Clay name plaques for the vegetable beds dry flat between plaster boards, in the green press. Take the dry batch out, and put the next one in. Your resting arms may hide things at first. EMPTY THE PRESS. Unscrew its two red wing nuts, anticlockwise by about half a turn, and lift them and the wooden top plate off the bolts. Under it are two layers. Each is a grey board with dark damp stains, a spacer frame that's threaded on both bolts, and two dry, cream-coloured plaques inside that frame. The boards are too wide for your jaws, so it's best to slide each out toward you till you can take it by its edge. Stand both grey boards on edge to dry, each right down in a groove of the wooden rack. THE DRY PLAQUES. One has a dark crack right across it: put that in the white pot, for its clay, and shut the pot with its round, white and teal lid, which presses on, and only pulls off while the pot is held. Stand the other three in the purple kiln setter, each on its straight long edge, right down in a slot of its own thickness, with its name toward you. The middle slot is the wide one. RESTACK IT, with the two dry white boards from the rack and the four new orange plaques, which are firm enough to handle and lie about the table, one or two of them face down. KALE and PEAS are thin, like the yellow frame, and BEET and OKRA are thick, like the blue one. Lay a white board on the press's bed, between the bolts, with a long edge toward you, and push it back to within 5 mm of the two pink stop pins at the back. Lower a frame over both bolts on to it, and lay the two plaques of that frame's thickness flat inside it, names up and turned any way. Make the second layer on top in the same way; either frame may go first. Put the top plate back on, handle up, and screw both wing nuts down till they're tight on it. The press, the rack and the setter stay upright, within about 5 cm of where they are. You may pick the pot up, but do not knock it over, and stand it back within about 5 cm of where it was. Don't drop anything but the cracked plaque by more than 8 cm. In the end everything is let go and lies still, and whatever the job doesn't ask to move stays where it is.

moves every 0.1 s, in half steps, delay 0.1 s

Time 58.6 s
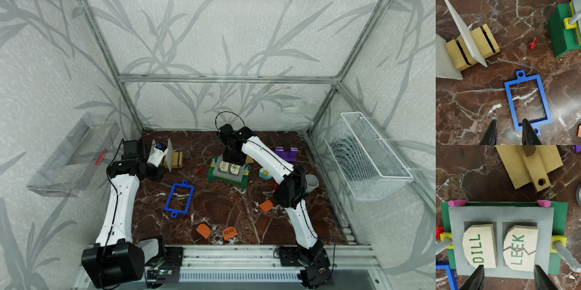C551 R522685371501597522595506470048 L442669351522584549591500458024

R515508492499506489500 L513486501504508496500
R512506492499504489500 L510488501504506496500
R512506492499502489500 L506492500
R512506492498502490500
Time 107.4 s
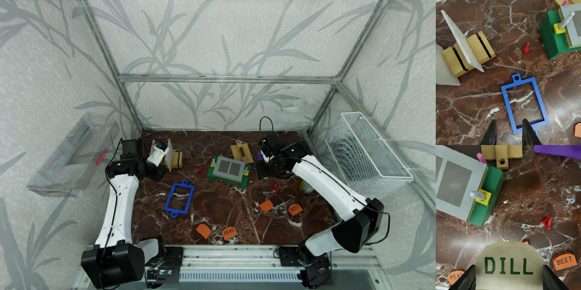C551 R555672348495595530600503507063 L443667351526582550589499454024

R516592590519538503490
R516628578514532502490
R514648556508522500490
R511650545507516498490
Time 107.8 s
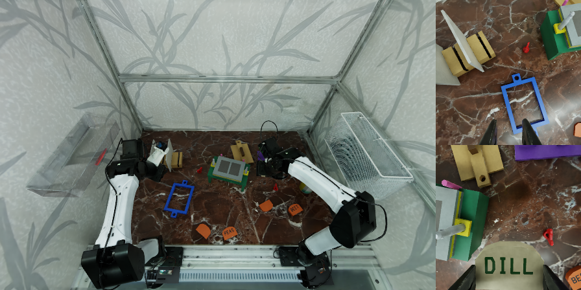C551 R558687356499594534599505489063 L443667351526582550589499454024

R508632534505510497490
R509616526504508496490
R506586527507506495490
R506568527507506495490
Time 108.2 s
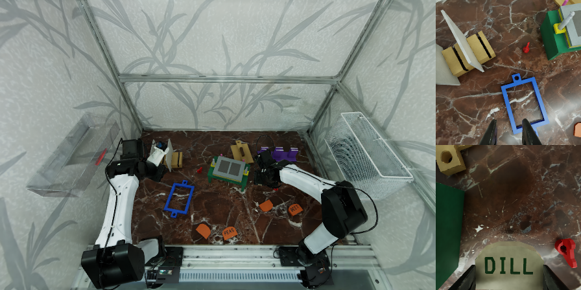C551 R560708356502595530599503485063 L443667351526582550589499454024

R507554522507504495490
R508550518504504496490
R512546511501504493490
R513542506498504493490
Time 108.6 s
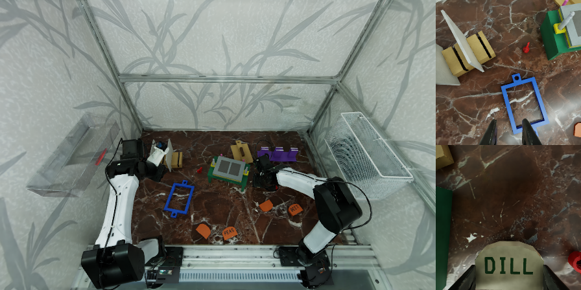C551 R560716357501595532599504484063 L443667351526582550589499454024

R513532506498502493490
R513524506500502492490
R512520508500502492490
R513520506500502492490
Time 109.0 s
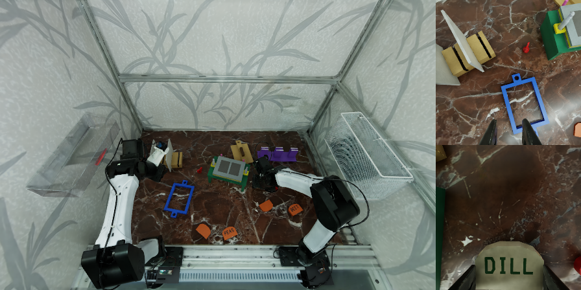C551 R560718357502595531599504484063 L443667351526582550589499454024

R513520506498502493490
R513518506498502493490
R513516504498502493490
R507508504
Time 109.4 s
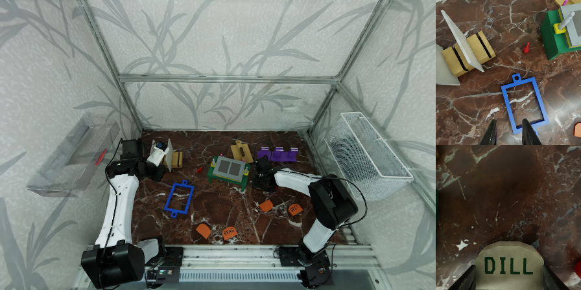C551 R560720357503595531599502483063 L443667351526582550589499454024

R503504503
R503502500
hold
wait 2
R504502493496500499526
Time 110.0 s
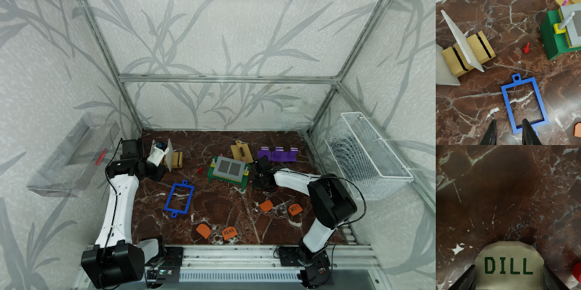C551 R561720358505595531599501483063 L443667351526582550589499454024

R506500487493500496526
R508488485493500496523
R505470486493500496500
R499448486492498500500
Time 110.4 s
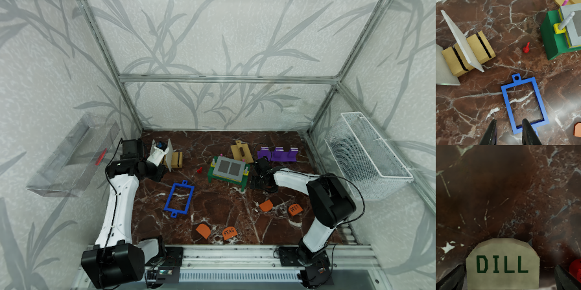C551 R562721356507596528598498482088 L443667351526582550589499454024

R496432483490496502500
R498426469475494504500
R499426453459492506500
R495436461441496512500
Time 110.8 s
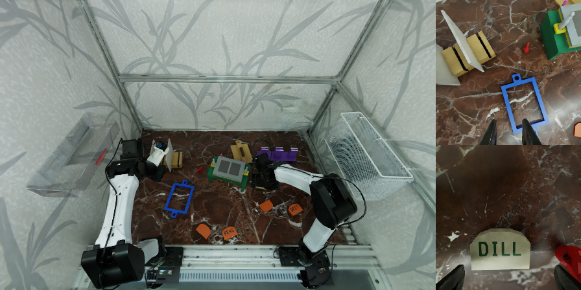C551 R563714355508597521598495483088 L443667351526582550589499454024

R492452466426498517500
R490480478422500518500
R490492478425502521500
R489492477443500519500
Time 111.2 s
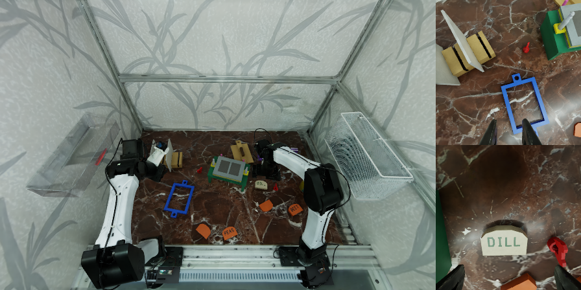C551 R563709360503600495598496483088 L443667351526582550589499454024

R486490480457500518500
R486484474471500514500
R486482474481500512500
R487480472486500509500
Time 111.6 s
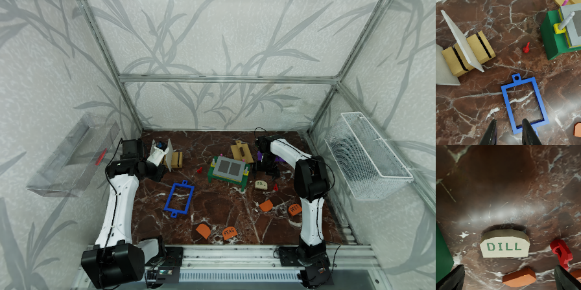C551 R563711361498597478598498482088 L443667351526582550589499454024

R489480477491500508500
R489482479492500506500
R489482482493500507500
R491484486495500506500
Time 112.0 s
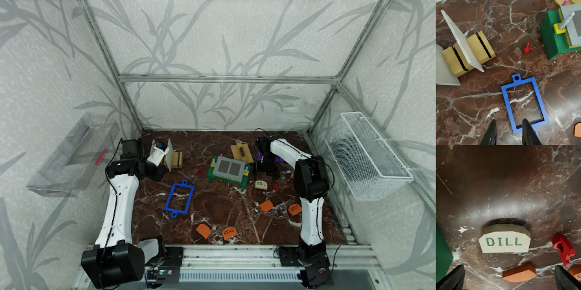C551 R562710359497597474598498482088 L443667351526582550589499454024

R491486492
R494488497
R497490500
R499492501
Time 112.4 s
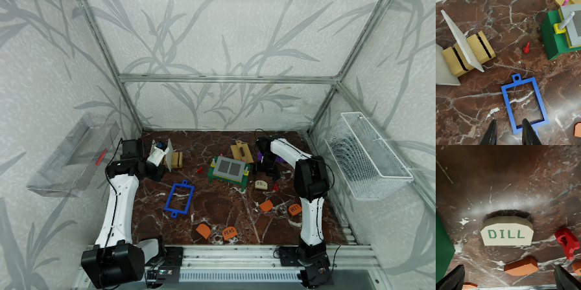C551 R562709358495596472598500481088 L443667351526582550589499454024

R499494501
R499494501
R500496503
R500496503
R500496503
hold
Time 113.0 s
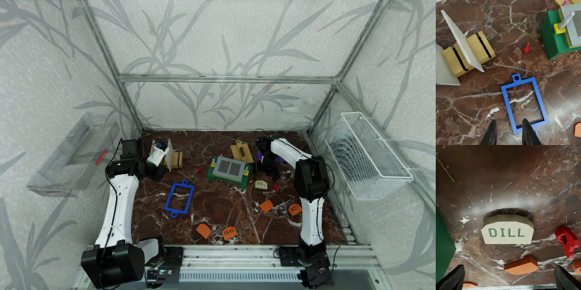C551 R561709358495596472598500481088 L443667351526582550589499454024

hold
hold
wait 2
R499522501501498499491
R496536502501498499491
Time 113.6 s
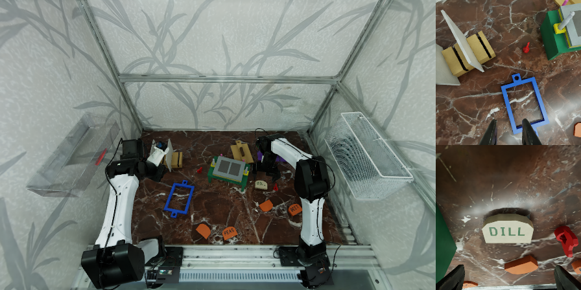C551 R561708358494596472598500481086 L443667351526582550589499454024

R497544500500496500495
R497548497
R497548497
R498550496
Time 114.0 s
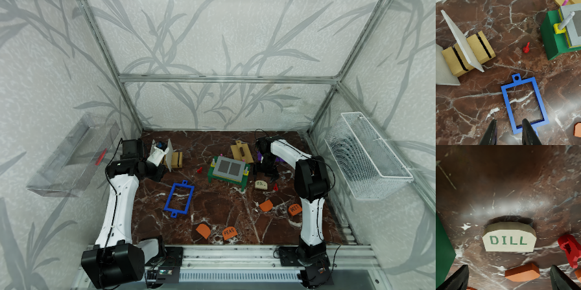C551 R561711359494597475598502482080 L443667351526582550589499454024

R500550494494498497500
R501550493494498497500
R500550492493498496500
R499554489490498496500
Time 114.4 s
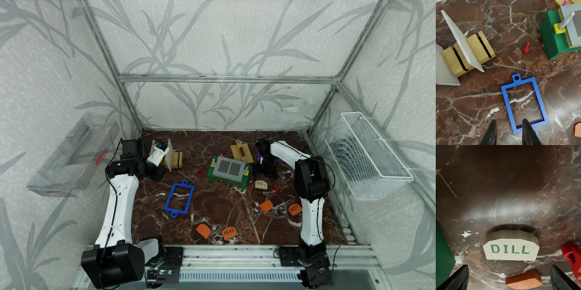C551 R561713360493597477598503482080 L443667351526582550589499454024

R499554489490498496500
R501548487490498496500
R502542486490498496500
R502536486490498496500
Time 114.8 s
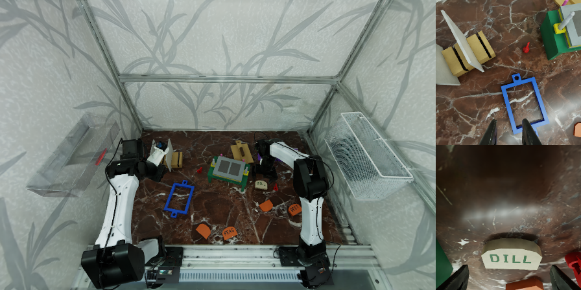C551 R561716360493597477598503482080 L443667351526582550589499454024

R502536486490498496500
R501536484490498496500
R502532486491498498500
R501518490
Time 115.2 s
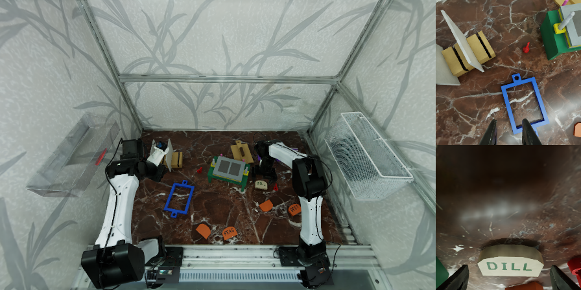C551 R561719359494596474598501482080 L443667351526582550589499454024

R500506497
hold
hold
hold
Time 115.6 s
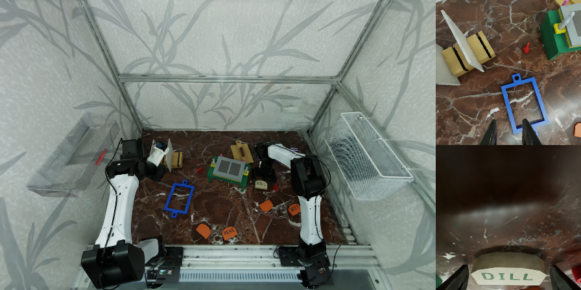C551 R561721358495596473599501483080 L443667351526582550589499454024

hold
R500498500500502500460
R500498500500502500460
R500498500500500500460
R500498500501500499460
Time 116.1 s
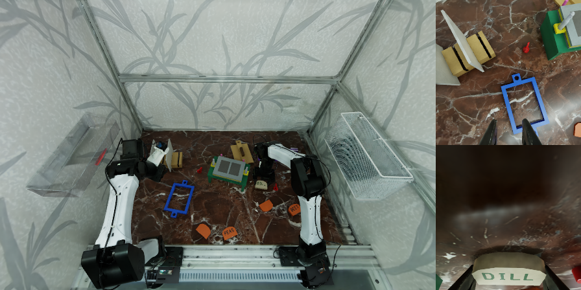C551 R561721358495596473599501483063 L443667351526582550589499454024

R500498500501500499460
R501496493497502497490
R502492486494502497490
R502478489
R504464493497500497490
R504434498508500500490
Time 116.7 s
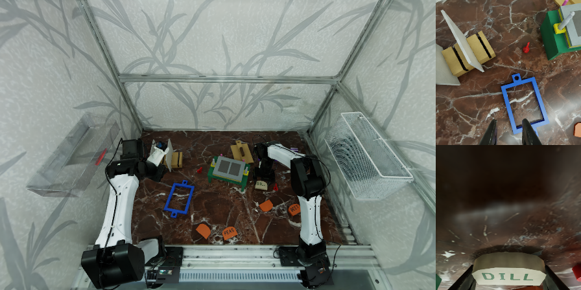C551 R561720357495596471599500483063 L443667351526582550589499454024

R502404507520498502490
R501356517540496503490
R501320520554496506490
R502302534570494506490
